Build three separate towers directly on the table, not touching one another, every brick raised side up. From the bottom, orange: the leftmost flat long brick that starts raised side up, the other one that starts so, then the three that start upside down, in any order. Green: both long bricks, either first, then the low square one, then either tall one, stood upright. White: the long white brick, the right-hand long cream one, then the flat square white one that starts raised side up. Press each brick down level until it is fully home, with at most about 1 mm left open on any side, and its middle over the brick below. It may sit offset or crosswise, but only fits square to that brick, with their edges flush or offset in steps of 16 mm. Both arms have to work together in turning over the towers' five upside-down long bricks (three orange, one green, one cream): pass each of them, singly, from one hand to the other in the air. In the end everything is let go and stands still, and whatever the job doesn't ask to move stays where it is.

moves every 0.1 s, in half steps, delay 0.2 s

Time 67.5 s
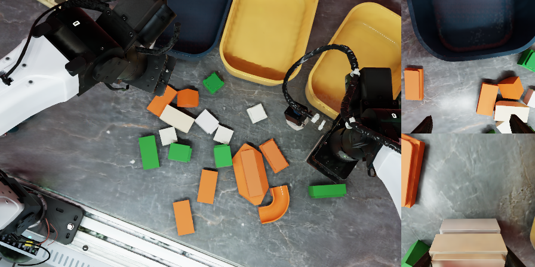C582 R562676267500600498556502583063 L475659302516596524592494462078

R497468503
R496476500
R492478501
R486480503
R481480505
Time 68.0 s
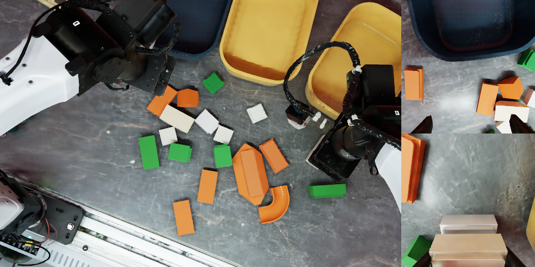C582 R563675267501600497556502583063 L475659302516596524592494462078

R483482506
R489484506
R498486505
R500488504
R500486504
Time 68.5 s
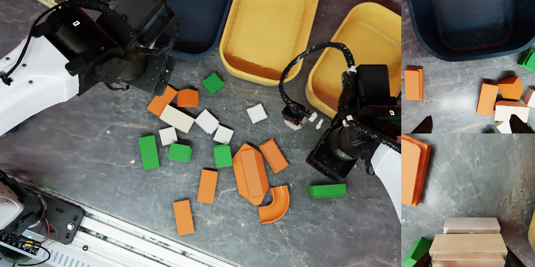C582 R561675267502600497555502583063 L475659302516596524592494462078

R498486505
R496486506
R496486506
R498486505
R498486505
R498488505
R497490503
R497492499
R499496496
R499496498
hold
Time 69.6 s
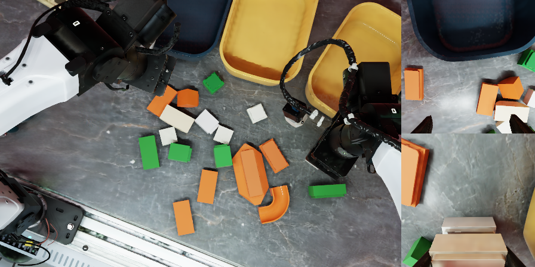C582 R561674268502600497556501583063 L475659302516596524592494462078

R498496501
R498496501
R498496501
R498496501
R498496501
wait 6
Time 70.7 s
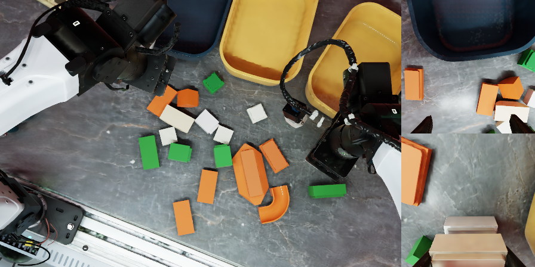C582 R561673268501600497556502583063 L475659302516596524592494462078

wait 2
R502502499502500499490
R504500499
R506502498
R507508497
R507516495
R507520495
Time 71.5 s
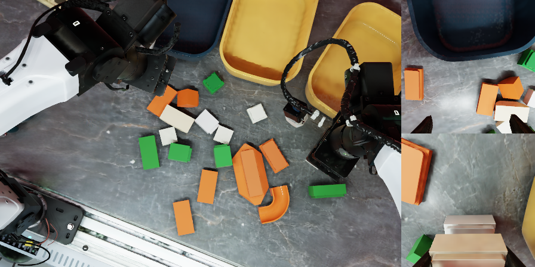C582 R561672268501600498556501583063 L475659302516596524592494462078

R506520498
R506518500
R504518500
R506516498
R505514496
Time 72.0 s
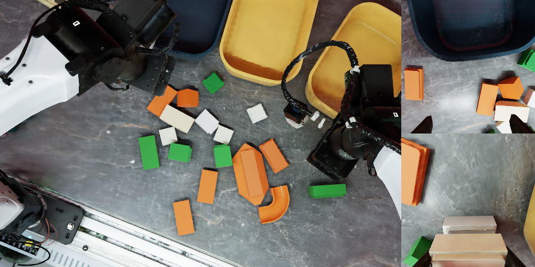C582 R561673268501600499556500583063 L475659302516596524592494462078

R505514496
R505514496
R505514496
R503512497
R501510497
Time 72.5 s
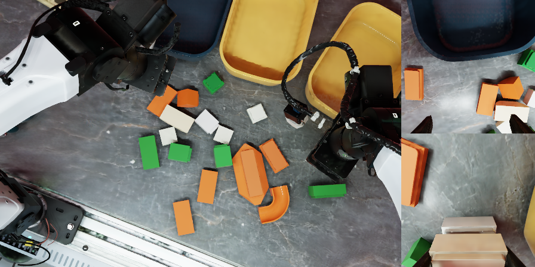C582 R562674268501600499556500583063 L475659302516596524592494462078

R502506499
R502506499
R502506499
R501506497
R499504498
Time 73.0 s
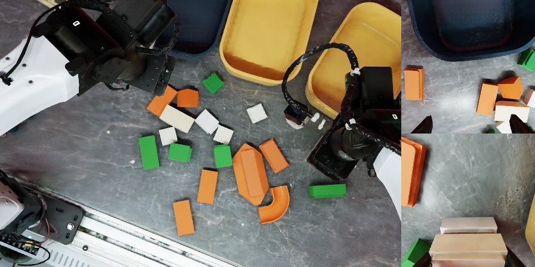C582 R562675268501600499556500583063 L475659302516596524592494462078

R499504498
R499504498
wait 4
R502500499
hold
hold
R504500499
R504502499
R504506499
R504508499
R502512499
R503512501
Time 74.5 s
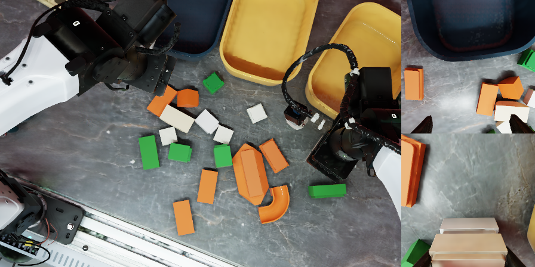C582 R562676267501600498556501583063 L475659302516596524592494462078

R501512502
R502518499500500500490
R501524497498500501490
R500526496
R500528496
R502528493
R502528493
R501528491499500503490
R501528491501500502490
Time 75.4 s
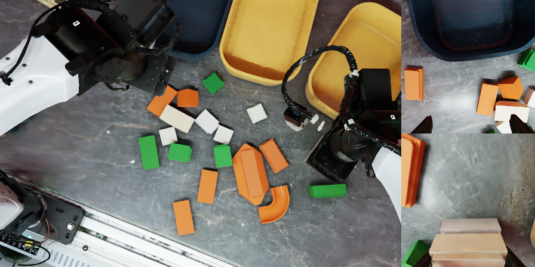C582 R562676267501600498556501583063 L475659302516596524592494462078

R501528491496500501490
R500526496493500498490
R501526497490500497490
R501526497488500496490
R502522499490500497490
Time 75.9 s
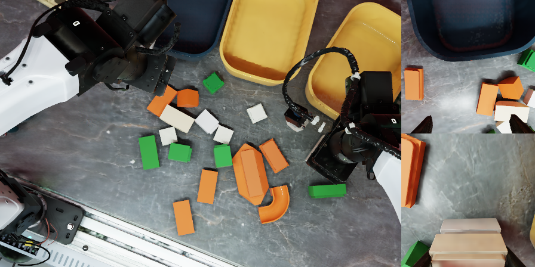C582 R562676267501600499556500583063 L475659302516596524592494462078

R503518501497500497490
R503512501499502498490
R503508503504500499490
R503508503
R503508503
R501508504
R501508502
R501508504
R501508504
R501508504
R501508504
R501510504
R501508502
R501508502
R501510502
R503508503
R501498502
R501486502
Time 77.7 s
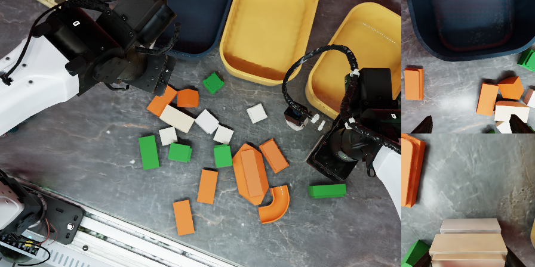C582 R562676267501600498556502583063 L475659302516596524592494462078

R501474502
R500462500
R499464503
R500466504
R498472507
R497474508
R489476511506500500490
R483478513506502500490
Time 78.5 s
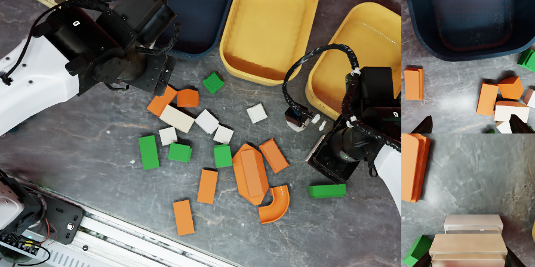C582 R562675266501600495556503583063 L475659302516596524592494462078

R485480512506500500490
R492482512506502500490
R497484510506502500490
R502486510506502500490
R502486510506502500490
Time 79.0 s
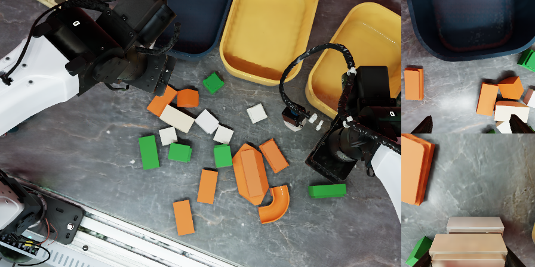C582 R561675267501600496556503583063 L475659302516596524592494462078

R500486511506502500490
R497486510506500500490
R497486510506500500490
R499486509506502500490
R499486509506502500490
R499488509506502500490
R499488509
R499488509
R501488508
R500490506
R500496506
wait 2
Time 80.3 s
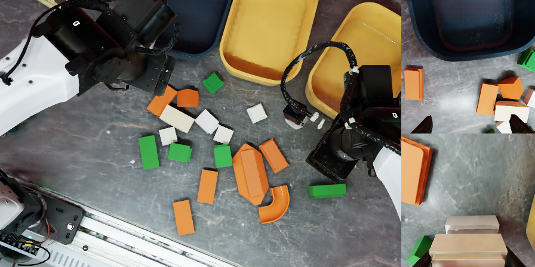C582 R561673267501600498557501582063 L475659302516596524592494462078

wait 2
R504502499
R506500498
R507504497
R509506496
R507512497
R507518495
R504520494
R503524490
R503522486494498500490
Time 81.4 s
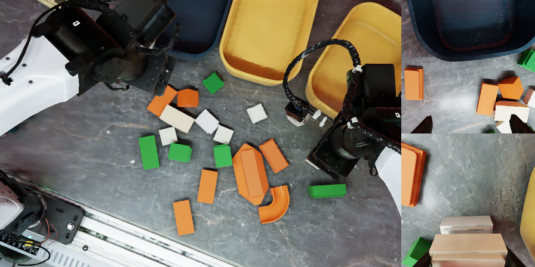C582 R562673269501600501557499582063 L475659302516596524592494462078

R503522484494498500490
R503520484493498498490
R503520484493498498490
R503518484494498500490
R503518484494498500490
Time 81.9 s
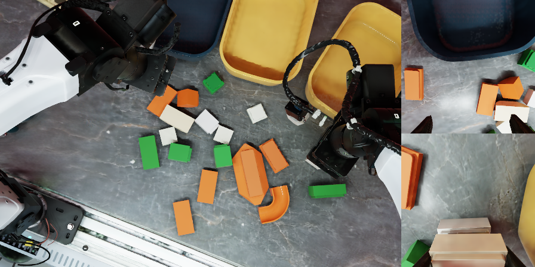C582 R562673269501600502557498582063 L475659302516596524592494462078

R501516487494498500490
R502510493
R500508496
R500506496
R500506496
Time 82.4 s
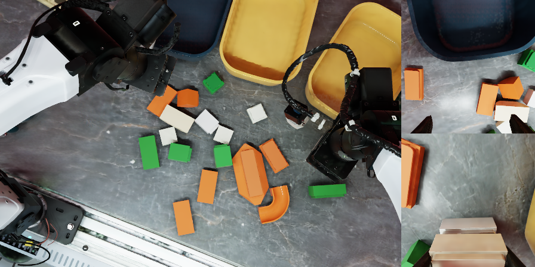C582 R562675268501600500557499582063 L475659302516596524592494462078

R501504497
R500504500
hold
hold
hold
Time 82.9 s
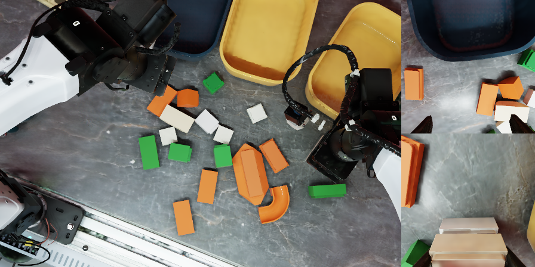C582 R562676268501600499556500583063 L475659302516596524592494462078

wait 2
R500498500
R502498499
hold
R504498500
R504500500
R503504501
R500506500
R500510500
R501512497
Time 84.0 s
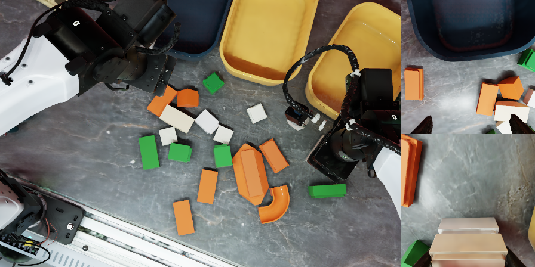C582 R563676268501600499557500582063 L475659302516596524592494462078

R501514497
R500520496496500501490
R501526491
R501528491
R501528491494500500490
R501528491496500501490
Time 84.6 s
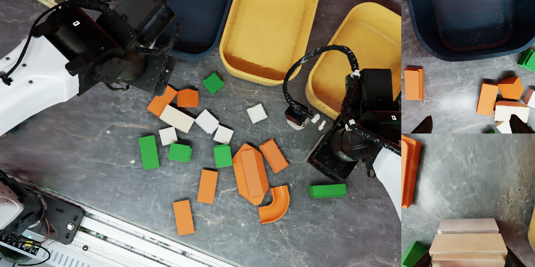C582 R563676268501600499557500582063 L475659302516596524592494462078

R500524489
R500524489499500503490
R500522489
R500522489496500501490
R499522492491500499490
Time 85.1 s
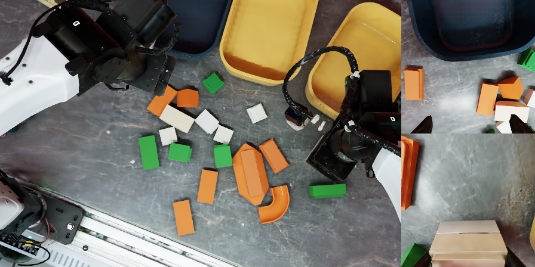C582 R563677268501600500557500582063 L475659302516596524592494462078

R499522492489500498490
R500522494486500497490
R500516494490500497490
R502512495495500498490
R503506497502500499490
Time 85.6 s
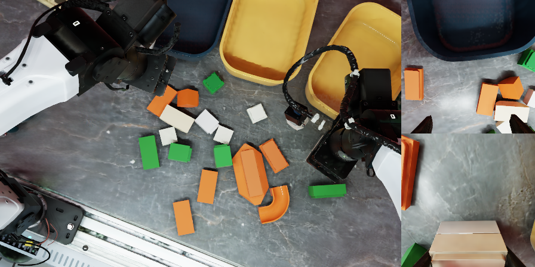C582 R563677268501600498557501582063 L475659302516596524592494462078

R504502499
R503502497
hold
hold
hold
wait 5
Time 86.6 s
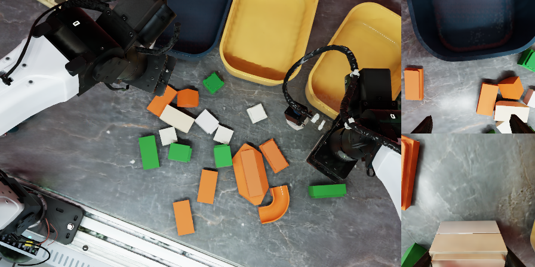C582 R563677268501600498556501583063 L475659302516596524592494462078

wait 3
R499508496
R500514494
R499522492496500500490
R501526491494500500490
R499526492492500501490
R501526491492500501490
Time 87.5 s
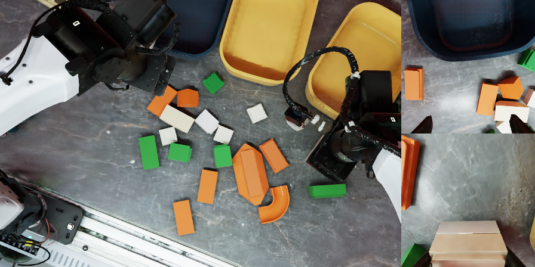C582 R563677268501600500556500583063 L475659302516596524592494462078

R498526490494500502490
R500526489497500503490
R500526489
R500528489
R502528493489500498490
R500526496481500496490
R500526496481502496490
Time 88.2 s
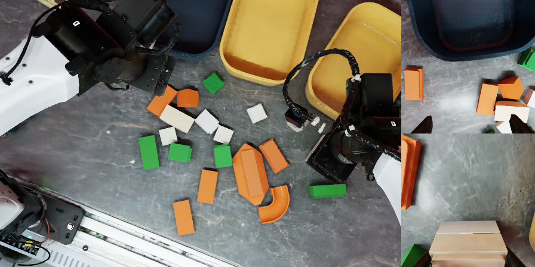C582 R563677267501600502556498583063 L475659302516596524592494462078

R502526493484502497490
R502512495496502500490
R503500501502502499490
hold
hold
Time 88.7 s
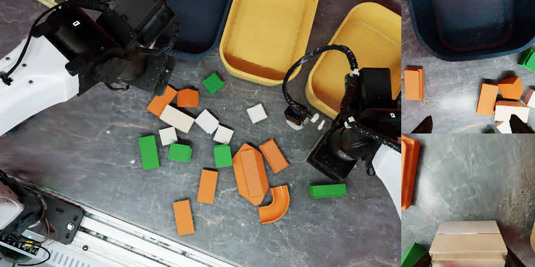C582 R563677268501600498556501583063 L475659302516596524592494462078

hold
hold
R500500500500502500520
R499498498500502500520
R499496498500502500518
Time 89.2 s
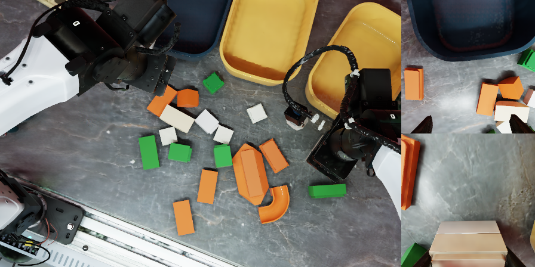C582 R563677268501600498556501583063 L475659302516596524592494462078

R498488505
R497476510507502502500
R498468511510502503500
R496440512520504501500
R494412513529506502500
R482404520530528499500
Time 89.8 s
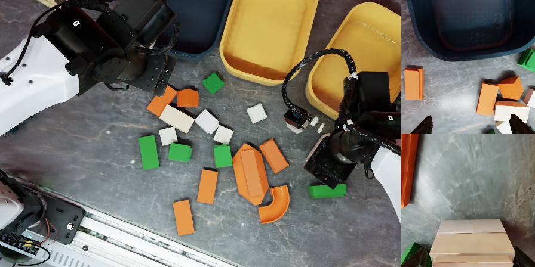C582 R563678266502600497556501583081 L475659302516596524592494462078

R473414525524550502500
R457442529514576503500
R450456536511596507500
R447464541512610508500
R447476541510618509500
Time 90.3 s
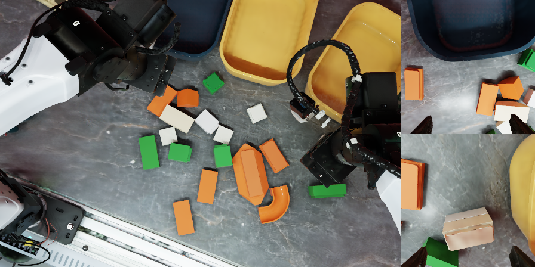C582 R559667269504599510572490569081 L475659302516596524592494462078

R448484539511622511500
R447484540512622510500
R447488541517624511466
R446488544519624512466
R447496546521624511481
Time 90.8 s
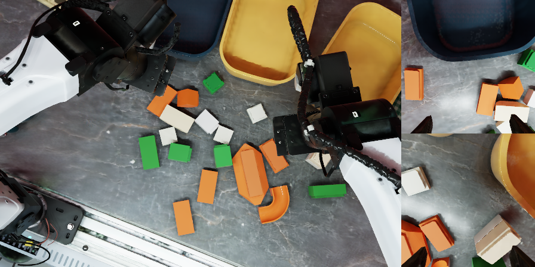C582 R550666274506599511598492518081 L475659302516596524592494462078

R447498548524624512500
R446502548524624512500
R446506548526622513500
R452506548528612513500
R459506543526600512500
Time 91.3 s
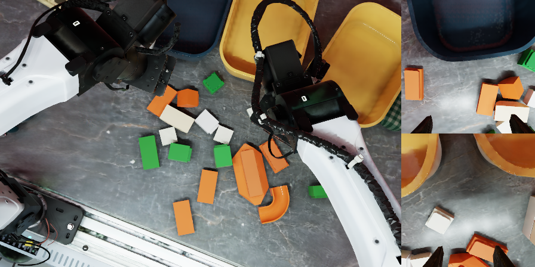C582 R537669280510599513583499444048 L475659302516596524592494462078

R471496537523572509500
R482488530517550506500
R490482525514530503500
R494482524511518502500
R493482522509510501500
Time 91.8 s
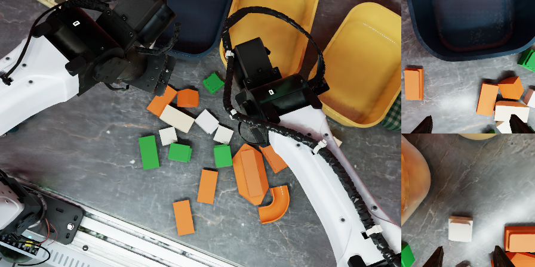C582 R531673283513598516549507413048 L475659302516596524592494462078

R495484521508506499500
R493484522508504499500
R494484519508504499500
R495486515506504500500
R497492508
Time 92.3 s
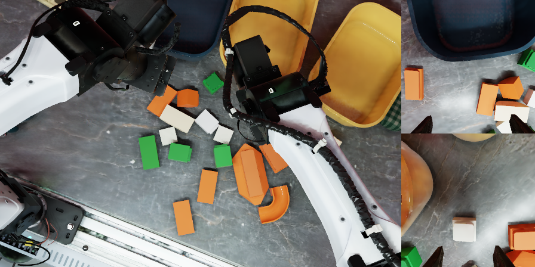C582 R531673284513598517545510411048 L475659302516596524592494462078

R499496503
hold
hold
hold
hold
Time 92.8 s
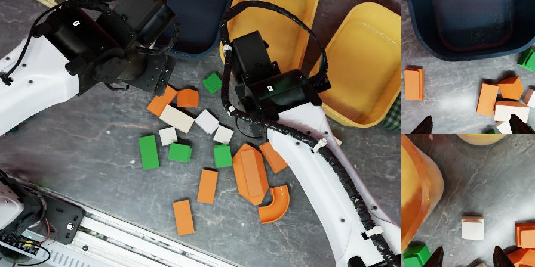C582 R530671286513597520543512411048 L475659302516596524592494462078

hold
R499500498
R497500499
R496506501497498499500
R495512504
R497534503492498497500
R498552501488498496500
R500560500487498494500
R502560499487500494500
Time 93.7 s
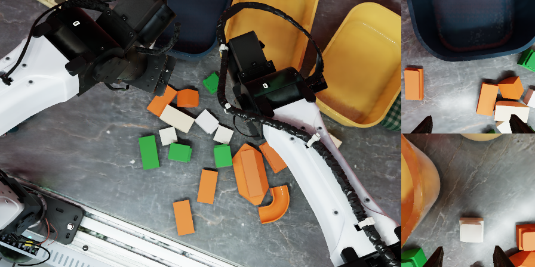C582 R530674286514598517544509411048 L475659302516596524592494462078

R500536500492500497500
R498514505
R500500504
hold
hold
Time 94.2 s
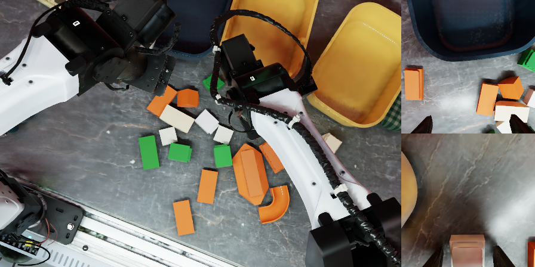C582 R530683286517598510544501410048 L475659302516596524592494462078

hold
R501502502500500500460
R501502502500500500460
R501500502500500500471
R501500502500500500471
R501500502500500500471
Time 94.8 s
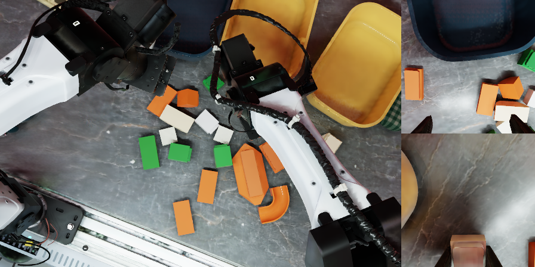C582 R530683286517598510544501410030 L475659302516596524592494462078

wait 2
R500492500503500501490
R500484500
R502454499510498505490
R504424500517498506490
R534404487515484507490
R560390477515472507490
R599406450508452503490
R626428431500436500490
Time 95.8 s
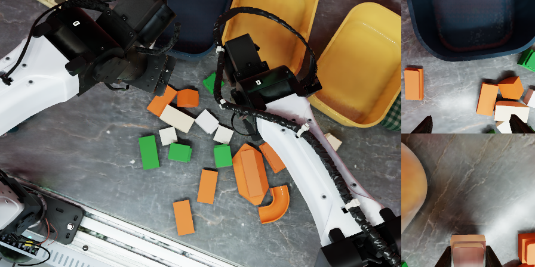C582 R531677284516598514547505412030 L475659302516596524592494462078

R620458416495426498490
R606476417495422498490
R566496443499434498490
R539508468503450501490
R512512493505466502490
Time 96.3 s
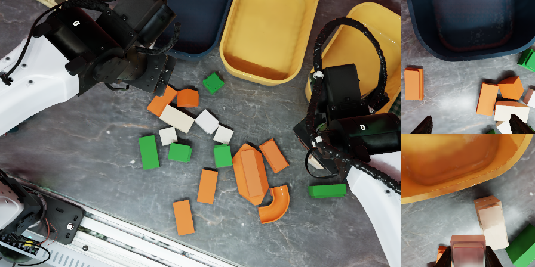C582 R558667269514598514571500430030 L475659302516596524592494462078

R501510504506478504490
R498500505508486505490
R496496501507492506490
R496496500505494507490
R493492498505496507490
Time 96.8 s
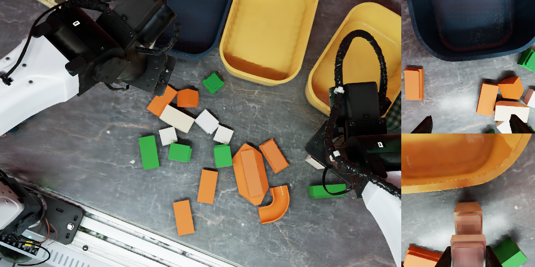C582 R562670266514598514582497443030 L475659302516596524592494462078

R493492498505498507490
R494492500507498506490
R494492500507498506490
R494492500507498506490
R496490501506498504490
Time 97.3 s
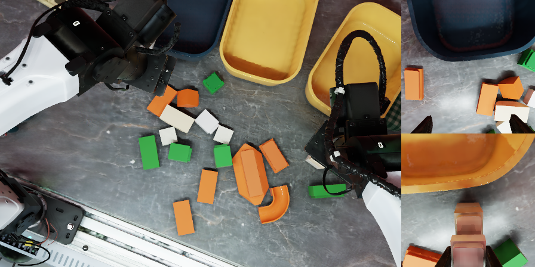C582 R562670266513598514583497444030 L475659302516596524592494462078

R497494503
hold
hold
hold
hold
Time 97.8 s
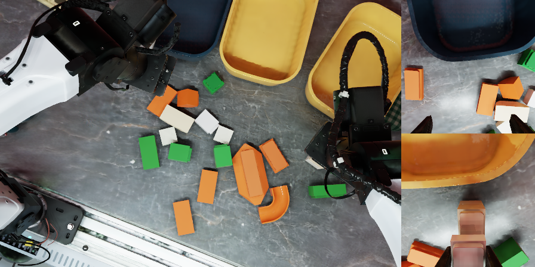C582 R561669266510598517583501444030 L475659302516596524592494462078

hold
R502500499
R504500500
R507502502
R507504502
R505510502
R503516501
R503518501
R501518502
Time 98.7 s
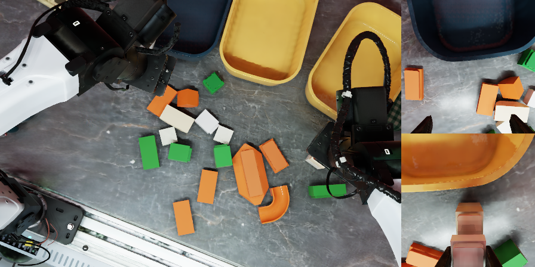C582 R562670266510598517583501444030 L475659302516596524592494462078

R501514502
R501512502
R500510500
R500510500
R500510500
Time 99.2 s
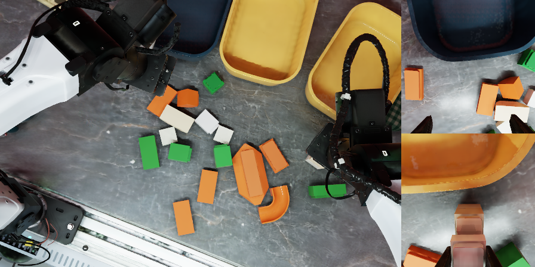C582 R562671266510598518583501444030 L475659302516596524592494462078

R500510500
R500510500
R500508500
R500504500
hold
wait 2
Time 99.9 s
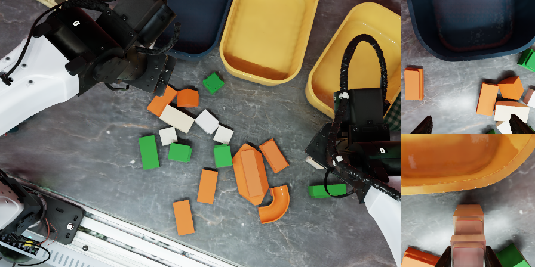C582 R562672266510598517583501444030 L475659302516596524592494462078

hold
R503498501
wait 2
R503502501
R500504500
R500508500
R500512500
R499516498
R500518494498502501490
R499522487494502502490
R497528482493502503490
R497530482491500504490
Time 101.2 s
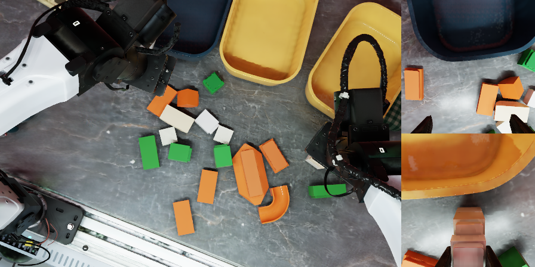C582 R563673267510598517583501444030 L475659302516596524592494462078

R499532479490500502490
R499532479492500501490
R499530479491502499490
R499530479492502497490
R499530479492500497490
R500532478491502499490
R501532480490502502490
R501532480489502504490
R501532480488502507490
R498526484489502506490
R500520489493500503490
R501514491496500500490
R500508496499500496490
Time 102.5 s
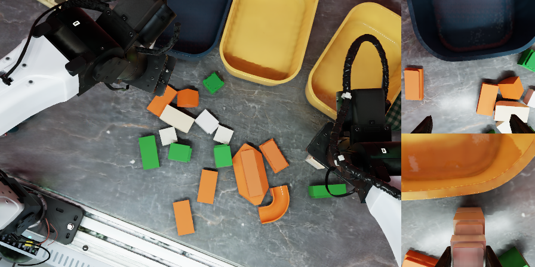C582 R563673267509598518583502444030 L475659302516596524592494462078

R500508496
R500510496
R502510495
R502510495
R500508496
R500510496
R500510496
R502510495
R502510495
R502510495
R502508495
R502508495
R502508495
R500496496
R501486497
R499474498
R501462502
R500462504
R498466507
R495474504
